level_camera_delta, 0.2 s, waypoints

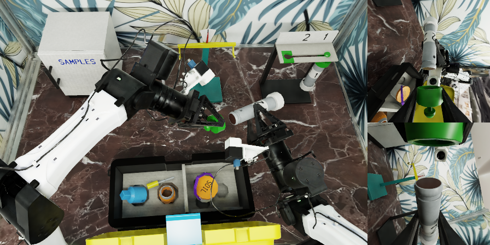R 170 590 328, -38 -18 91, 23 -97 -10, 32. L 69 565 286, 87 45 -21, 37 -87 -32, 42. Camera 843, 0 89 45, 100 0 0

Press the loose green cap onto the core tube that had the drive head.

R500500500500500500484 L510506502496503499478
